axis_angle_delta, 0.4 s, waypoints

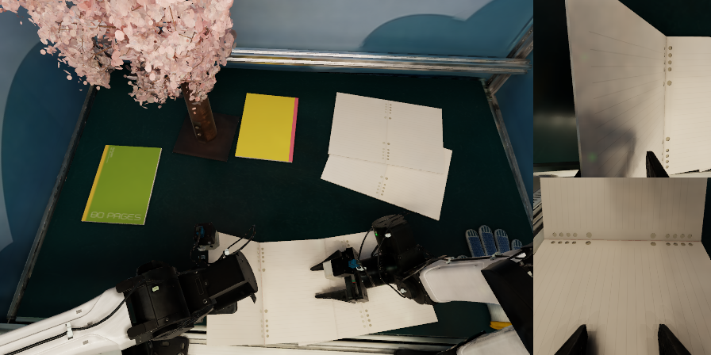R 157 -58 16, -14 89 -43, 99 14 -1, 56. L 121 144 98, 30 -14 -94, 8 -98 17, 37. Camera 5 54 781, 46 2 -89, 5 -100 1

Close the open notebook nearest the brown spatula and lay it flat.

right position: -0.8 -1.2 -2.6; rotation: -0.84 0.45 -0.30 8.7; gripper: 5.6
left position: 1.9 -4.8 3.4; rotation: 0.84 -0.52 0.16 16.3; gripper: 2.4
